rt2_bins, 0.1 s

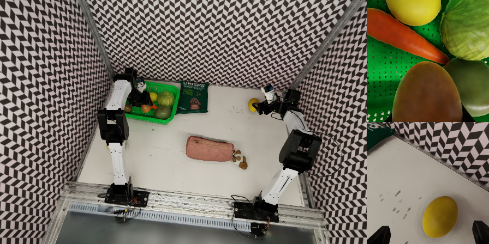R 546 -332 137, 69 44 -57, 60 -79 11, 84. L 472 292 105, 16 -33 -93, 4 -94 34, 49. Camera -129 42 978, 51 3 -86, 10 -99 2

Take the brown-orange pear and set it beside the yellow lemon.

0 125 137 135 135 126 127 25 127 122 136 121 126 130 238
